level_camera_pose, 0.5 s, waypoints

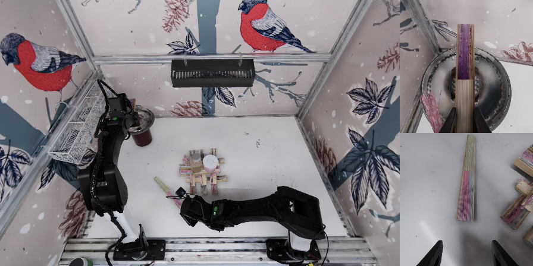R -65 835 269, -49 76 43, 65 0 76, 59. L -339 649 627, -14 64 75, 98 0 19, 22. Camera 895, -1 77 63, 100 1 0
R484709317451576543565500576059 L415662407486564575598500519022

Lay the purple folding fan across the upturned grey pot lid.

R481706320450571549570499572059 L415662408486562577598500518013
